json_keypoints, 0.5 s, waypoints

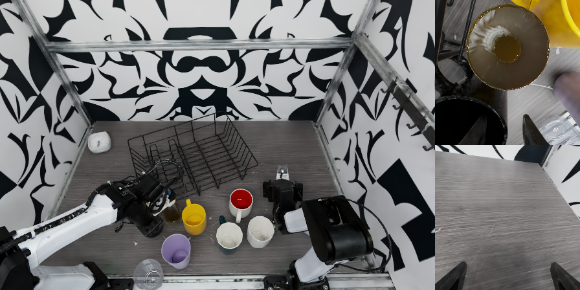R 355 -319 58, 84 -27 -48, -18 -96 22, 96. L 183 153 93, 11 -11 -99, -72 -69 0, 38. Camera -121 -56 889, 63 -1 -78, -1 -100 0
{"right": {"points": [254.4, -286.8, 115.0, 365.3, -263.5, 44.8, 344.2, -374.7, 70.5]}, "left": {"points": [170.0, 166.3, 211.7, 162.4, 132.8, 93.1, 204.5, 173.2, 93.3]}}

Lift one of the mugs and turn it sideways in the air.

{"right": {"points": [254.4, -286.8, 115.1, 365.4, -263.5, 44.9, 344.2, -374.7, 70.5]}, "left": {"points": [170.7, 166.5, 203.9, 164.0, 131.9, 85.5, 205.6, 172.2, 85.6]}}
